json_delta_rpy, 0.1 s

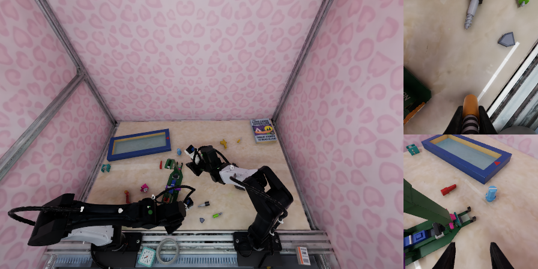R 346 -7 106, 48 68 -55, 81 -59 -2, 41. L 83 43 54, 20 -28 -94, -83 -56 0, 19. Camera -114 -80 884, 64 1 -77, 0 -100 -2

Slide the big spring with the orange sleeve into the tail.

{"right": {"position": {"x": -5.9, "y": 0.3, "z": 0.3}, "rotation": {"roll": 0.1, "pitch": 4.0, "yaw": -0.7}, "grip": 0.44}, "left": {"position": {"x": 4.0, "y": 0.1, "z": 2.9}, "rotation": {"roll": 0.7, "pitch": -3.3, "yaw": -1.9}, "grip": 0.00}}
